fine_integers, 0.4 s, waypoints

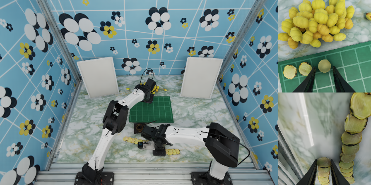R 146 -37 13, 1 1 -100, 100 -6 1, 32. L 509 16 23, 44 -10 -89, -24 -97 -1, 42. Camera -114 62 882, 62 1 -78, 0 -100 -1
14629,-3744,1312,-22885,-21502,-158,3206,50875,1586,2292,29863,-3670,7159,4216

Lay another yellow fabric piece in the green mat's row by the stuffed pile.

16458,-4348,6242,-22441,-20208,-1921,2186,49008,2544,6859,29499,-4557,7425,4252
